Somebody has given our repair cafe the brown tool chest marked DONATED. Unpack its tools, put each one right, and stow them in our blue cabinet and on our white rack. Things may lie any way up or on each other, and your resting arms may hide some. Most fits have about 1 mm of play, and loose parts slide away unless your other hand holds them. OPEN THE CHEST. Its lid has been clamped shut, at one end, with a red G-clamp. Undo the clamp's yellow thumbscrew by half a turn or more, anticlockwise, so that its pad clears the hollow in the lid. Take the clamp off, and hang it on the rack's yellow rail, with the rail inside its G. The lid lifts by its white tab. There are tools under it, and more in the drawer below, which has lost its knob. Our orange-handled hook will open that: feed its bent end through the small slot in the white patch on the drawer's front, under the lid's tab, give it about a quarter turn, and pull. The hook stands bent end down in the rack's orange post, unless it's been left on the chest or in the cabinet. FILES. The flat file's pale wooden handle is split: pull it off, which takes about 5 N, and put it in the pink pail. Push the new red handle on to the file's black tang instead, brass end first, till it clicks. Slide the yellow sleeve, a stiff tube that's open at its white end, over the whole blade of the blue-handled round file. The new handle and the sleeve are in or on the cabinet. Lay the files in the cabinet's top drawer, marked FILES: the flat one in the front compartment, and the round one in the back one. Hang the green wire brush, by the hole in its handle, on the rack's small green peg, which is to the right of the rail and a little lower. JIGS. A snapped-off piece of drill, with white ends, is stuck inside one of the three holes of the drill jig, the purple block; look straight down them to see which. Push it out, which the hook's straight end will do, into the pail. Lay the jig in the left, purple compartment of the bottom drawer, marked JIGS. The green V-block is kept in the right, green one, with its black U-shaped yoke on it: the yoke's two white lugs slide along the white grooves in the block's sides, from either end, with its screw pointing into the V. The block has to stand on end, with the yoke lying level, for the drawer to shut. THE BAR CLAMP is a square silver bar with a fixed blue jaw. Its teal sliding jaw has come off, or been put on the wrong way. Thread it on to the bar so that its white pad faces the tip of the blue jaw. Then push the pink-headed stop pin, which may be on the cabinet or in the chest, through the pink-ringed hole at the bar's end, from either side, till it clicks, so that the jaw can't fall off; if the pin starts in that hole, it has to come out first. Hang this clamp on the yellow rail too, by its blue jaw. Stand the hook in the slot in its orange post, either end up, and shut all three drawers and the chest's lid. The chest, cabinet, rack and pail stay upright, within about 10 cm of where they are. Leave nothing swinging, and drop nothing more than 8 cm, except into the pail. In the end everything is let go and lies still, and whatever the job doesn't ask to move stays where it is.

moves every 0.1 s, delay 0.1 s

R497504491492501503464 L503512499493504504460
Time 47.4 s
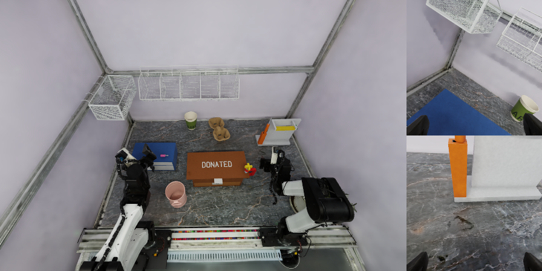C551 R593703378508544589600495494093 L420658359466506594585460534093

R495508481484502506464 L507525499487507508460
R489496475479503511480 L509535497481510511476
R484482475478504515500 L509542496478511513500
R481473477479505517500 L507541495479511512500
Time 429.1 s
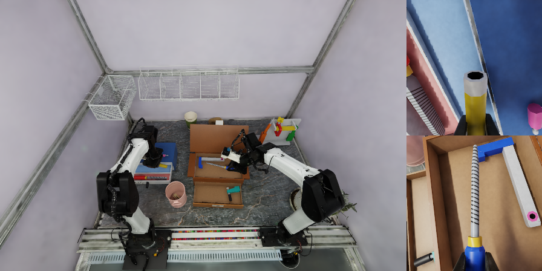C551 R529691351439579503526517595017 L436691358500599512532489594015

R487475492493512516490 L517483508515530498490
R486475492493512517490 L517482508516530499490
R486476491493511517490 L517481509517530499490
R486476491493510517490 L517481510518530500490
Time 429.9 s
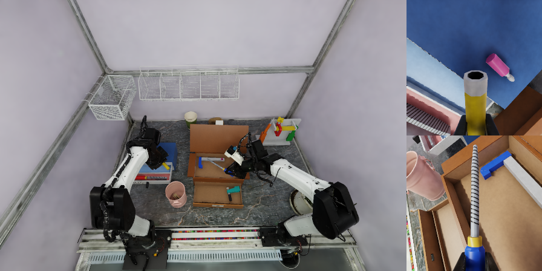C551 R525687345425566506541540582017 L443686359509595528572474564015

R487475491492507518490 L517480512520529503490
R487476490491506518490 L517480513521529503490
R487476490491506517490 L517479513521529503490
R487475489491504517490 L517479513521528504490
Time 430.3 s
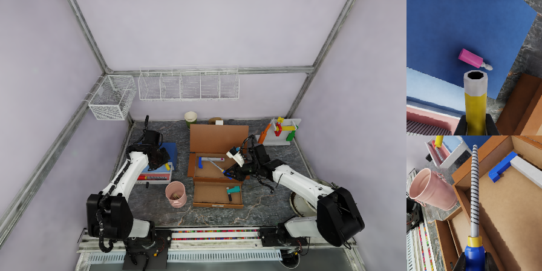C551 R523685342418557506543554573017 L446685360513592537587471541015

R488475489491504516490 L518478513522528504490
R487476492493502515490 L518479512522527505490
R486478494494501513490 L517479511523527505490
R486480499498500509490 L517478512523526505490
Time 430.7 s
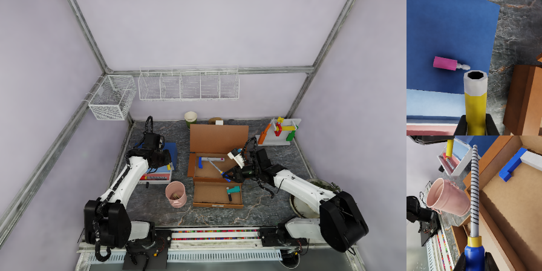C551 R520683338412547504539569561017 L450683361519587546595473512015

R487483503501499506490 L517477513524526505490
R488484505503499504490 L519475514525527506490
R489485507503499504490 L519475513525526506490
R490482508505499504490 L516476512521521504490
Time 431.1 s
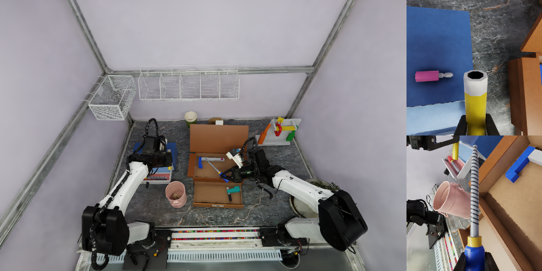C551 R518683338411545503538572558017 L453683361524582552597480488015

R491481508506499504490 L515476512521519504490
R492481507506499504490 L515476512521519504490
R493482506506499504490 L514477510520518504490
R494482505505499504490 L514478508519518503490
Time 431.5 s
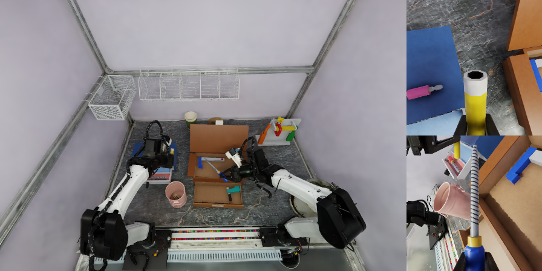C551 R517683338410544502537573558017 L455682362528577557595488471015

R494482505505499504490 L515479506519517503490
R494484505505499503490 L513481506516514502490
R496489502503499503490 L512480506514511500490
R498495500 L509478508512508498490
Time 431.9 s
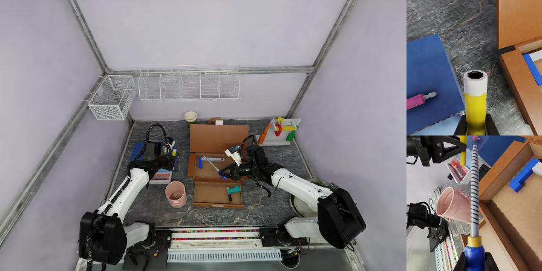C551 R516679340409542504535571561017 L457682362531574559591495459015

L508479508511506498490
L508480507510505497490
L507480506510505497490
L506483505508504498490
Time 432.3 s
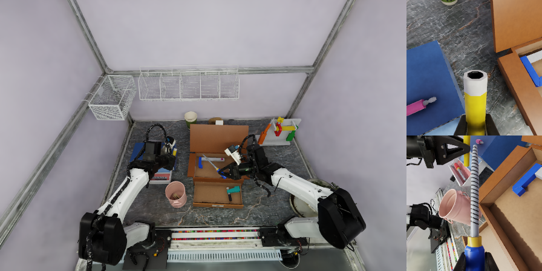C551 R515678340409541503534571561017 L458680363532572561590497457015

L504489504505503498490
L502496502
L501499501
hold
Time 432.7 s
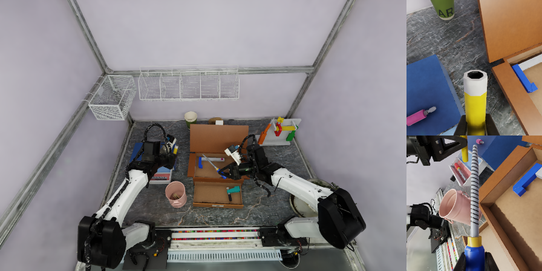C551 R515678340409541503534571561017 L459677364536567564588498453015

hold
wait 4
L503497503506505504490
L506493505511510507490
L508491507516514510490
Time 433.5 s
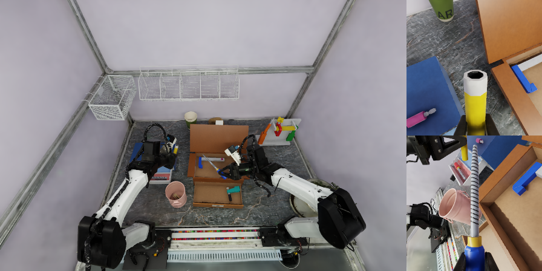C551 R515678340409541503534571561017 L460676364536567565587500451015

L511490506519517511490
L513489505521519512490
L514487504523519512490
L514486504524519513490
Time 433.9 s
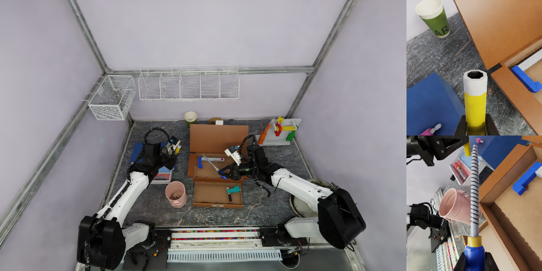C551 R515678340409541503534571561017 L462676366540561569578517440015

L515485504524519513490
L515485505525518513490
L515485504525518513490
L515485503525517514490
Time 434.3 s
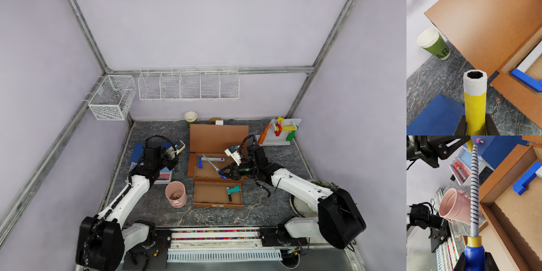C551 R515678340409541503534571561017 L465674366545552573564538433015

L514484503526517514490
L515483503526516514490
L514484503527515514490
L515485503527515514490
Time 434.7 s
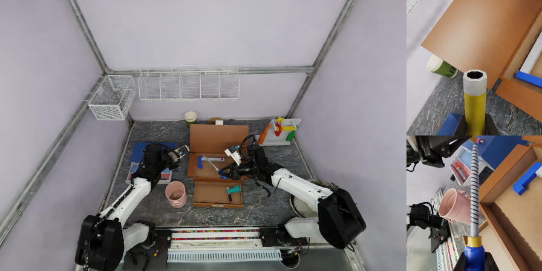C551 R515678340409541503534571561017 L469672367550543575546560435015

L514486503527515514490
L514487503526514514490
L515488503526513514490
L516490502526512514490
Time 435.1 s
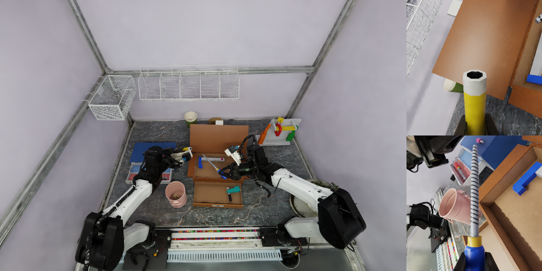C551 R515678340409541503534571561017 L472670368556532577528580447015

L515490501526512514490
L514490501527511514490
L514489501527511514490
L515489501527510514490
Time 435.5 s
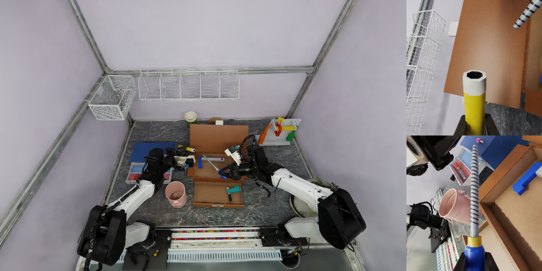C551 R515678340409541503534571561017 L476668369561522576510593465015

L514489501527509514490
L514490500528509514490
L514491500528508514490
L514493500526507513490
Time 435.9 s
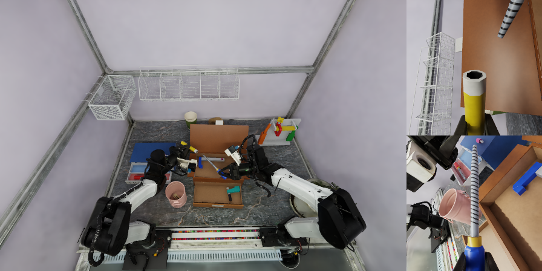C551 R515678340409541503534571561017 L479666370565512575494599488016

L513494500523506512490
L509494499518505509490
L508497499514504507490
L508501500511504506490
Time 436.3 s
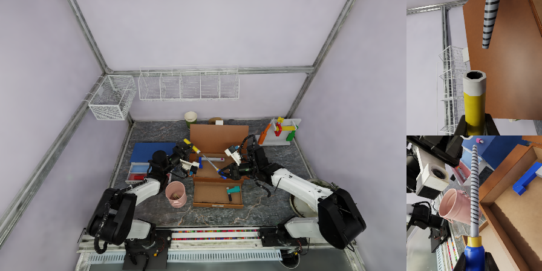C551 R515678340409541503534571561017 L482666370569506573484598508015

L508505500509503506490
L506505500505502504490
L504501499504501502490
L503500499
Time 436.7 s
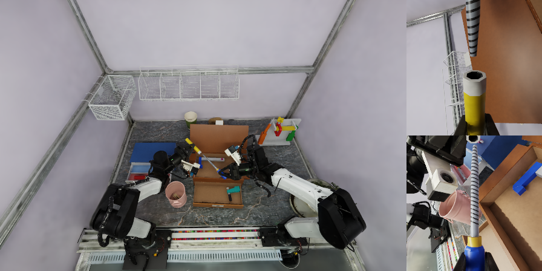C551 R515678340409541503534571561017 L484666371570503571478596518015

L502502499
L502503499
L502504499
L501505500
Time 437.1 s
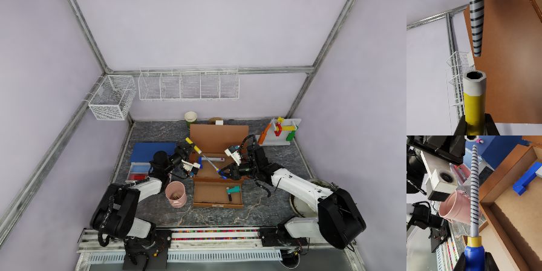C551 R515678340409541503534571561017 L485665371571502571478595520015

L501504500
L500503500
hold
hold
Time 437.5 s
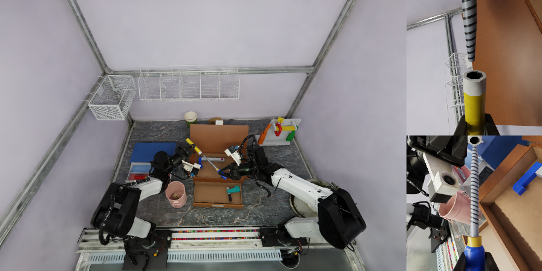C551 R515678340409541503534571561017 L485666370571502570478596519015

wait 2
R499500501
R497499503501501500490
R495499503
R494500504
R495500504
R496501504
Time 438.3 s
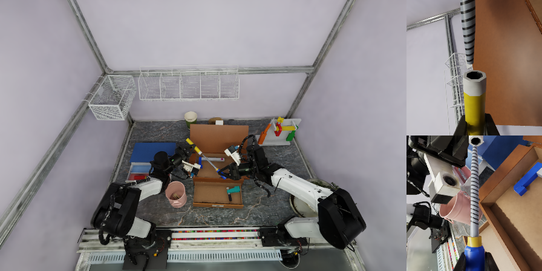C551 R515678339409541503534572561017 L485666370571502570478595519015

R497501504
R497501504
R497502504
R497502504
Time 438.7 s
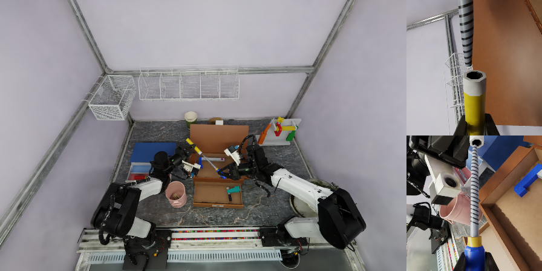C551 R514678340409540504534571561017 L485666370571502570478595519015

R498501503
R499500502
R499499502
R499498501
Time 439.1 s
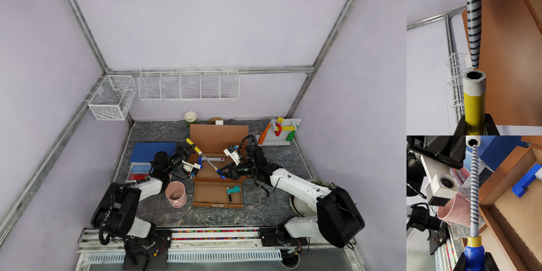C551 R514679340409541504535571561017 L485666370571502570478595519015

R499498501
R499498500
R499498501
R500498501
R500498501
R500498501
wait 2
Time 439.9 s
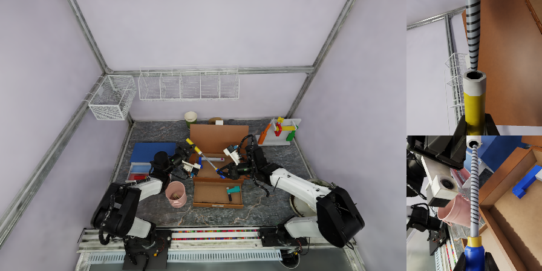C551 R514678340409541504535571561017 L485666370571502570478596519015

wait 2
R499500501
R498500501
R497499502
R497499502
R497499502
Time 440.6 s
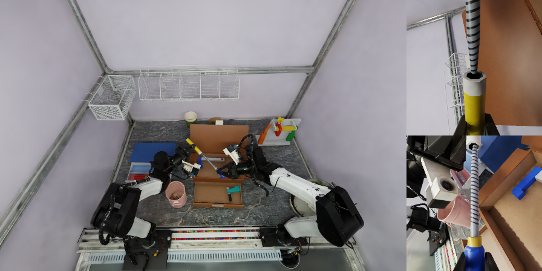C551 R513678341409541504535571561017 L485666370571502570478596519015

R497499501
R497499501
R498499500
hold
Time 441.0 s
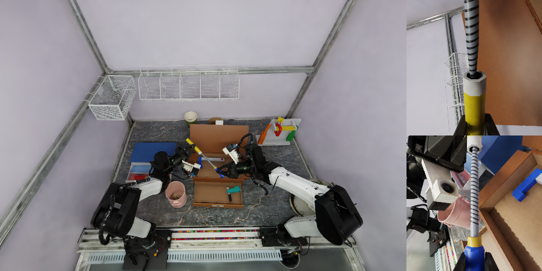C551 R513678342409541504534571562017 L485666370571502570478596519015

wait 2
R496499504501501501490 L500500500499501500490
R493498507502502502490 L501500499
R491498509502502502490 L501501500499502500490
R490499510502501501490 L501501500498503501490
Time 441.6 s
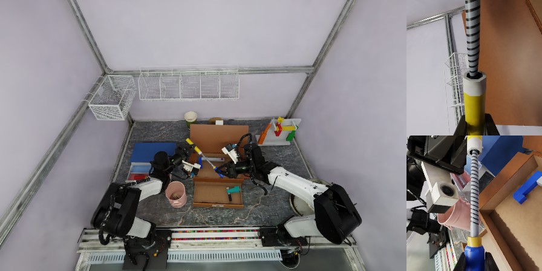C551 R511678342409540505534571562017 L485666370571502570478596519015

R490498511 L501500501499503501490
R489497511 L501498501
R489496512 L500496502
R489495513 L499495503
